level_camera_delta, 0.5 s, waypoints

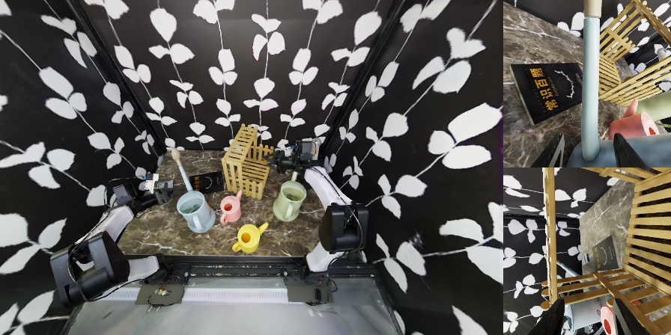R 84 544 493, -81 38 44, 39 92 -7, 49. L -374 638 379, 64 35 68, 70 -64 -33, 48. Camera 799, 1 77 64, 100 -1 0

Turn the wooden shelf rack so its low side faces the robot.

R468485577502480547501 L500500500500500500501
